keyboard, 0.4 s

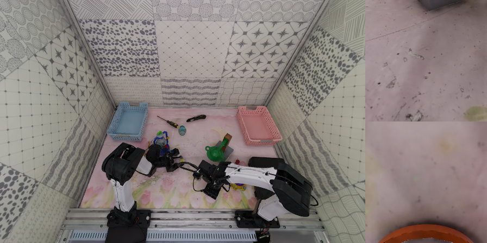R 165 868 244, -2 100 1, 50 0 87, 66. L -5 861 403, 87 41 27, 30 0 -95, 51. Camera 886, 1 77 63, 100 -1 0

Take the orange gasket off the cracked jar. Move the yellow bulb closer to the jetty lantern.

R> a1 w1 x5 L> a1 f5 s1 k1 x5
